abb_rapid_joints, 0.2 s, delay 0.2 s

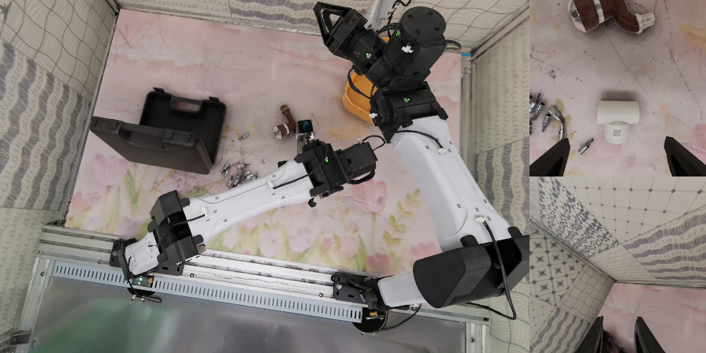R joints 19 108 93 9 -26 42, 529 -54 324, 71 69 -11, 43 -56 -71, 27. L joints -60 132 125 -77 -15 -74, 277 -79 105, 26 3 -96, 26 -97 4, 89. Camera 140 3 738, 17 2 -99, 14 -99 0
T_ROB_R: MoveAbsJ [18.6,108.5,93.2,8.6,-25.7,42.4], vmax, fine, tool0;
T_ROB_R: g_MoveTo 27.1;
T_ROB_L: MoveAbsJ [-59.7,132.0,124.9,-76.5,-15.0,-73.7], vmax, fine, tool0;
T_ROB_L: g_MoveTo 88.6;

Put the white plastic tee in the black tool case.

T_ROB_R: MoveAbsJ [18.6,108.8,93.2,8.3,-25.9,42.4], vmax, fine, tool0;
T_ROB_R: g_MoveTo 26.9;
T_ROB_L: MoveAbsJ [-61.1,135.6,127.1,-76.9,-15.3,-71.3], vmax, fine, tool0;
T_ROB_L: g_MoveTo 89.0;
